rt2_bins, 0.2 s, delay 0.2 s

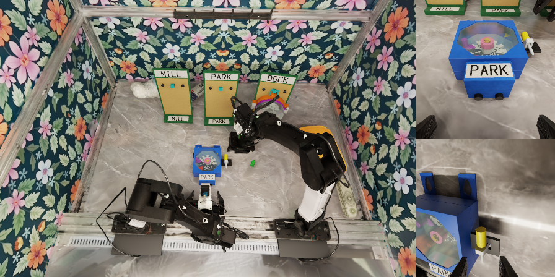R 291 -46 89, 1 37 -93, 1 -93 -37, 31. L 111 57 65, 91 0 -41, 0 -100 -1, 92. Camera -187 37 990, 51 2 -86, 3 -100 0

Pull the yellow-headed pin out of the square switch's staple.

0 128 128 128 128 128 128 167 128 128 128 128 128 128 0
